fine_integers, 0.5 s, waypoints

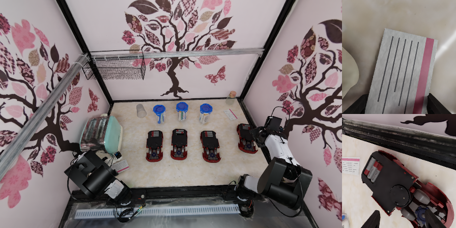R 271 -457 131, 50 -28 -82, -85 -33 -40, 55. L 149 410 22, 23 -25 -94, -75 -66 -1, 73. Camera -150 49 860, 65 0 -76, -3 -100 -3
27054,-45720,13085,-23260,17666,-9001,5474,14914,41048,2170,27043,-12297,4717,7310

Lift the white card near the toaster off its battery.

27053,-45712,13083,-23271,17651,-9005,5508,15331,39739,5859,26894,-11974,5352,5896
